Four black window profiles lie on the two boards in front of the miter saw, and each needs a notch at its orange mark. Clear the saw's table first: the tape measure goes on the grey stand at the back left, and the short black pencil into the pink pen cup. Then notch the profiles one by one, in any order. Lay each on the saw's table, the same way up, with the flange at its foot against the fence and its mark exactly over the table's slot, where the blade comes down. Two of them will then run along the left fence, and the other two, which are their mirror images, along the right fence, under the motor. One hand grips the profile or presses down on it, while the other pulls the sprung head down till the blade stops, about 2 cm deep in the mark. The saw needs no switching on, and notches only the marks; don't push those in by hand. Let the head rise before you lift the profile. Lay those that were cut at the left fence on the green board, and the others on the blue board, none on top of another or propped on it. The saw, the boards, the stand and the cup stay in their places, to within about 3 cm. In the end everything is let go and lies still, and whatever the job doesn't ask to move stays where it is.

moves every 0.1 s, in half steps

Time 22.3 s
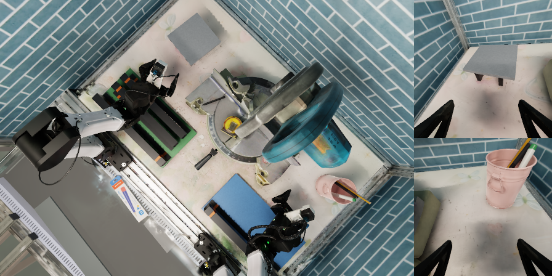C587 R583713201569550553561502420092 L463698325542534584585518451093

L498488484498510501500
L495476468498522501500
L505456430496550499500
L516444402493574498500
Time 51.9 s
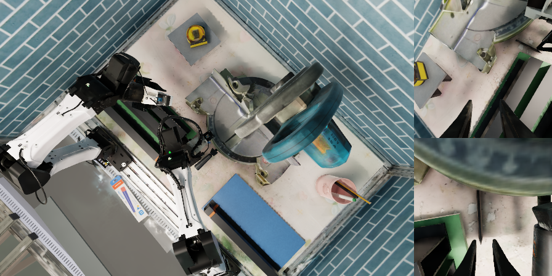C587 R485721251526595519559501419023 L463686293560580507479525405040

hold
R497508505499498498500
R494518510498496499500
R495524512
R494522514500494500500
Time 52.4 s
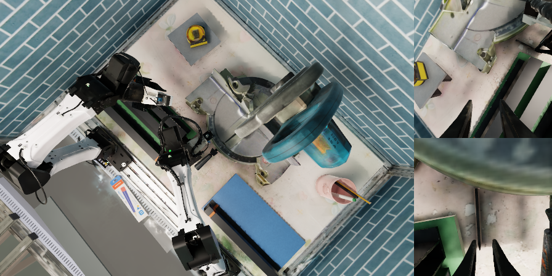C587 R485725251526595517559498419023 L463686293560580507479525405040

R494514516504494501500
R494510514504494501500
R496514509
R499520502
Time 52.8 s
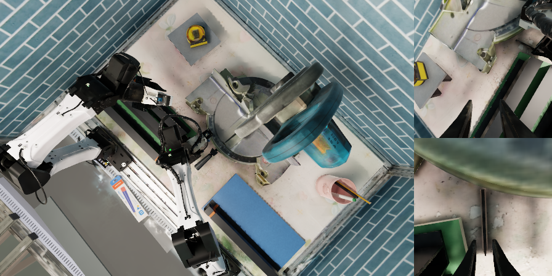C587 R485727253525595519559501420023 L463686293560580507479525405040

R500518500498496499494
R501512498498496499494
R499510498498496499490
R500512500500496500493
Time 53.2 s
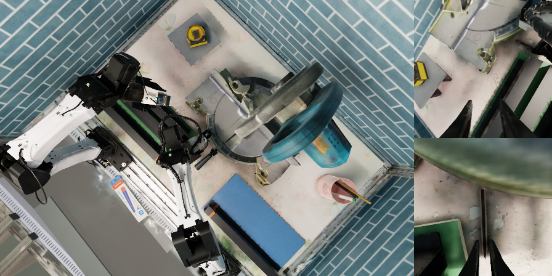C587 R485727253526595519559500420013 L463686293560580507479525405040

R500512500498496501485
R499512498498496499488
R499512496498496499494
R499510496498498499494
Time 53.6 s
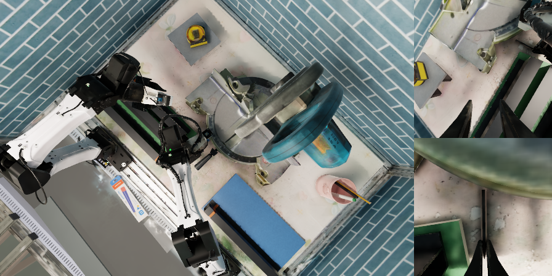C587 R485727254526595520560500420007 L463686293560580507479525405040

R501510496498498501494
R501510496
R499510496
R499510496
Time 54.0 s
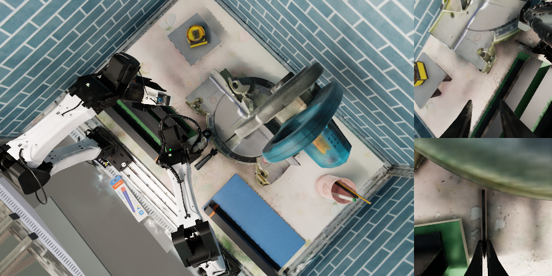C587 R485727254526595520561500421007 L463686293560580507479525405040

R499510496
R499510496
R499510496
R501510496
R501510496
R499510496
R499510496
R499510496
R501510496
R498502492
R495492489
R494482485
R490470480
R487452470
R481432464
R484408459
R490384463
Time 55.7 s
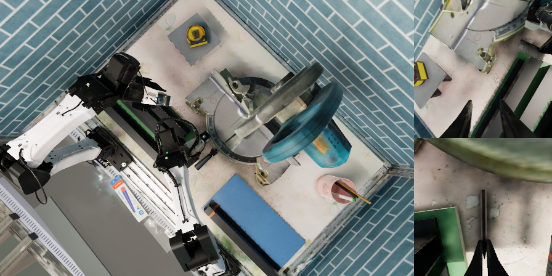C587 R483724249526595517562497422007 L463686293560580507479525405040

R506360471508504498494
R520344476510506497494
R538340473513506494494 L499506488500506508500
R556342463514508492494 L497512474503512518500
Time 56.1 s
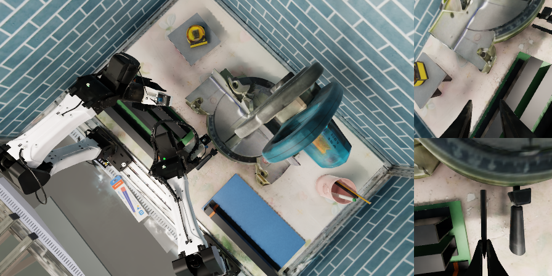C587 R484708246525595518562499422007 L463686292559580507477525406040

R587362446515508485494 L491524438506528542500
R612384435515510479494 L485532411510540564500
R631412421509502474494 L476540393512546580500
R633426421502494470494 L463550390515548591500
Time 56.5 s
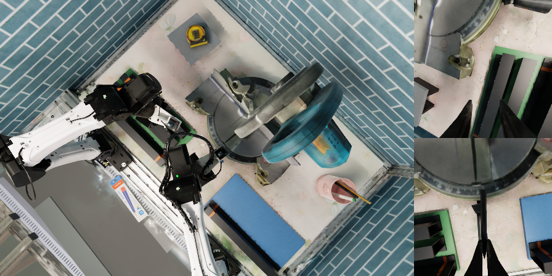C587 R499696236531593520559498420007 L465691276537593499448520417040

R630434422493480469494 L451564400516540587500
R626438423486468466494 L448568413519532580500
R622444416473456464494 L453558443516516558500
R620448412464448462494 L462548463514506542500
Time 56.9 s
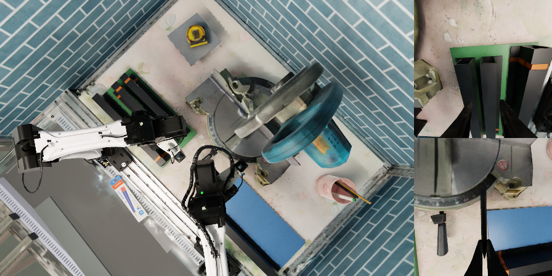C587 R517692223540590516568482429007 L461701260505600502426505433040

R620450410457444464494 L471528487509496524500
R621454407451442466494 L475518499505494519500
R621454407446442470494 L478510504504494513500
R619454408440440473494 L480508502502496514500
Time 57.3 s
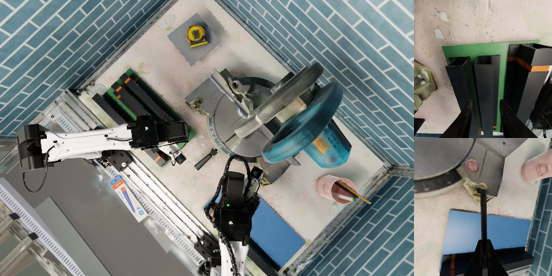C587 R536690210548588504579459455007 L460703259501600504426503432040

R620454412438440478494 L482508501501496512500
R620456412434440481494 L481508499501496512500
R622456418432440486494 L483506499501498510500
R621454422431438491494 L487504499500498508500
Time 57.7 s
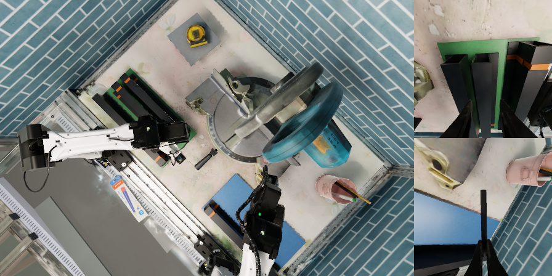C587 R556688196552585488584447491007 L459704259497600505427501431040

R625454435431438497494 L491502498
R629452451430438501494 L496502499
R635450470433440505494
R635450476433440506494
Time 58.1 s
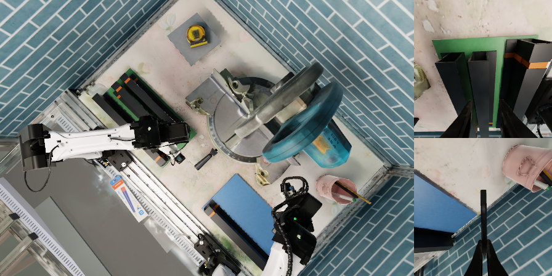C587 R577686188552581474584455530007 L458704259495600505428500431040

R631450486436442510494
R628450489437444512494
R626450496437446514494
R622450497438450516494
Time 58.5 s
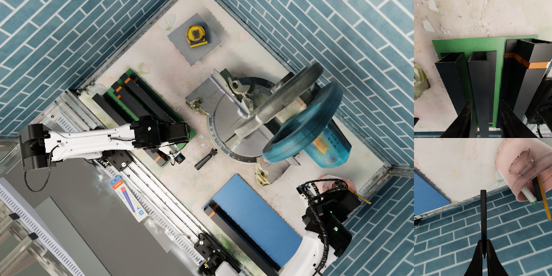C587 R599683189554577465576475560007 L458704259495600505428500431040

R600452492446458515494
R575456487452464514494
R534460482465476510494
R511462480476486505494
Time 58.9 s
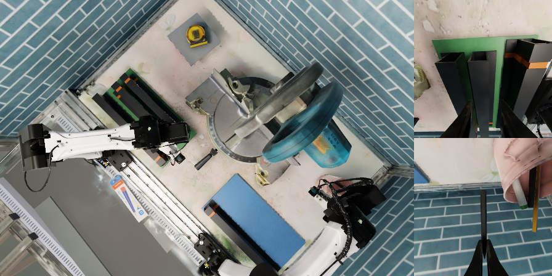C587 R612682190555573460566492575007 L458704259495600505428500431040

R497462482486494502494
R498464484491498498494
R498464486493500496494
R498468486495500495494
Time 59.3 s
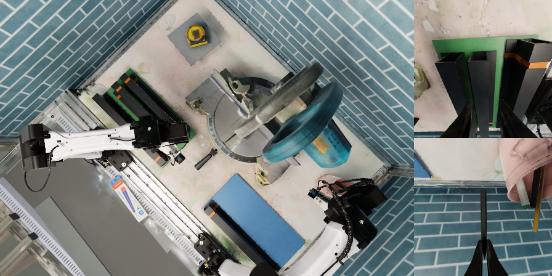C587 R612681189555573458564496577007 L458704259495600505428500431040

R499472488
R499478490
R498480494
R499482496
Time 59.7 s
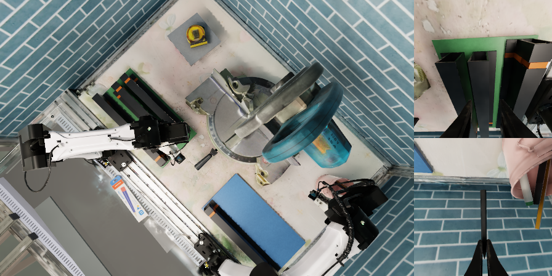C587 R612679188555571457564498577007 L458704259495600505428500431040

R499486498
R499486498
R499488498
R500490500
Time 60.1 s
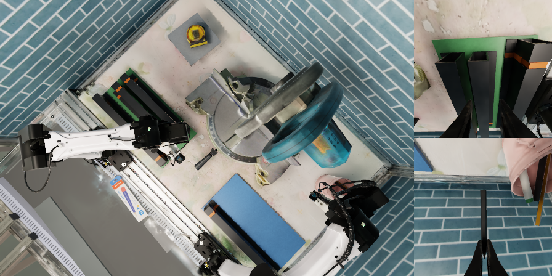C587 R612678188556571457564497577007 L458704259495600505428500431040

R500496500
hold
R501504502
R501504502
R501504502
R501504502
R501504502
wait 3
R513504515502500499494
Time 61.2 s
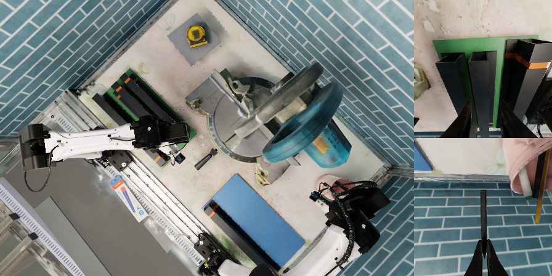C587 R612677188556571457564496577007 L458704259495600505428500431040

R527504530506500498494
R554506559512500497494
R570522580515498500494
R563556582512498507494
